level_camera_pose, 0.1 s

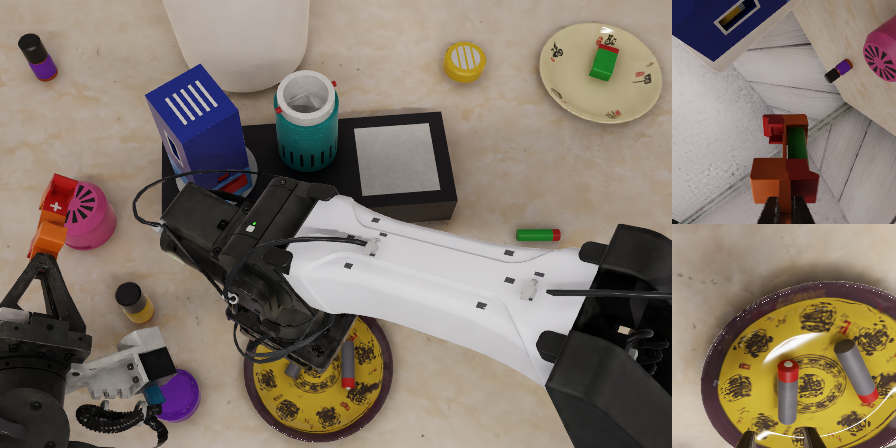R -27 685 189, 1 100 0, 87 -1 -50, 26. L -232 555 207, -10 17 98, -56 81 -20, 5. Camera 745, 2 91 42, 100 -2 0
R493671297501600500587499450026 L442639302490517598444581480005

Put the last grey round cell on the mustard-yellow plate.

R493671297499600499587500450026 L442639302490517598444581480000
